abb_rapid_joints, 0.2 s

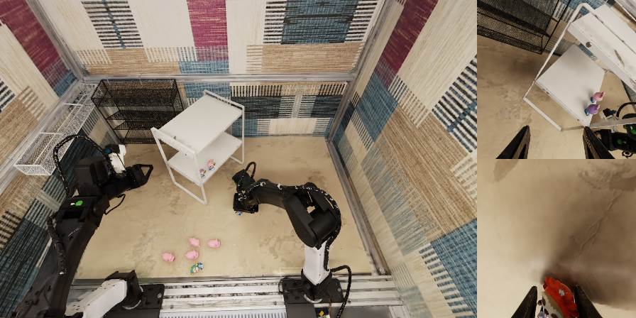R joints 34 108 64 -28 -6 39, 317 -71 19, 19 26 -95, -5 -96 -27, 38. L joints 0 58 59 -31 20 -21, 330 254 299, 81 -33 -48, -7 -88 47, 52. Camera -117 -60 898, 63 -1 -78, -3 -100 -1
T_ROB_R: MoveAbsJ [34.4,108.0,63.8,-27.6,-5.7,38.9], vmax, fine, tool0;
T_ROB_R: g_MoveTo 38.2;
T_ROB_L: MoveAbsJ [0.5,58.1,59.4,-31.2,19.7,-20.8], vmax, fine, tool0;
T_ROB_L: g_MoveTo 51.8;

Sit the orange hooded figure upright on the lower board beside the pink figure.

T_ROB_R: MoveAbsJ [33.9,107.4,62.8,-26.2,-6.6,38.1], vmax, fine, tool0;
T_ROB_R: g_MoveTo 24.9;
T_ROB_L: g_MoveTo 53.4;
